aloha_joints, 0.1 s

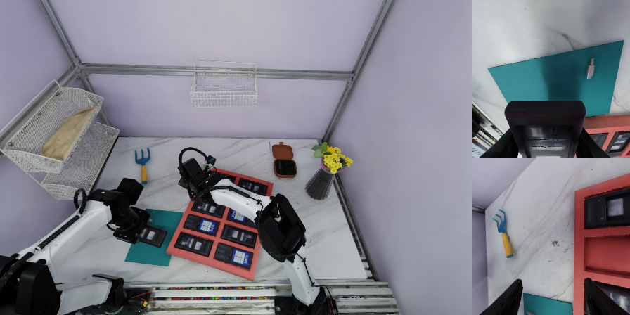R joints 50 122 99 -24 14 65, 396 108 125, 60 35 -72, -17 -83 -53, 65. L joints -8 72 48 -63 2 -84, 199 268 88, 5 -5 -100, 97 -24 6, 55. Camera -98 -54 862, 65 0 -76, 3 -100 3
[-0.134, 1.255, 0.845, -1.104, 0.032, -1.466, 0.58, 0.877, 2.121, 1.726, -0.423, 0.246, 1.132, 0.69]

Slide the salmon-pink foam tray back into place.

[-0.124, 1.269, 0.861, -1.170, -0.014, -1.489, 0.43, 0.914, 2.287, 1.951, -0.656, 0.494, 1.097, 0.49]
